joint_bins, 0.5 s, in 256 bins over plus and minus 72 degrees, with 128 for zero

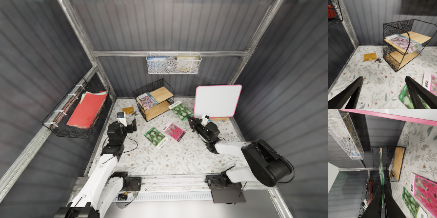R joints 21 86 23 59 -10 89, 366 -122 177, 84 54 -8, -7 -5 -100, 2. L joints -1 52 28 6 -1 -1, 338 299 203, 94 -1 -33, -1 -100 2, 87. Camera -50 62 797, 63 -1 -78, -2 -100 -1

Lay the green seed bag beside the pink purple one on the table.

106 117 113 124 96 122 0 128 128 128 128 128 128 254
